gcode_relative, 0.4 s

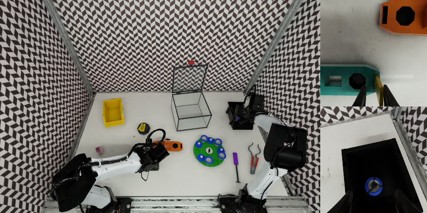R 476 -419 109, 68 -16 -72, -23 -97 0, 59. L 190 126 51, 37 1 -93, 0 -100 -1, 25. Camera -117 62 886, 63 1 -77, 0 -100 -1

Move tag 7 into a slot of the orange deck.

T1 G91 G1 X0.0 Y0.0 Z0.0 A0.0 B0.0 C0.0 S59.6
T2 G91 G1 X0.1 Y0.7 Z-0.5 A0.0 B0.0 C0.0 S20.7
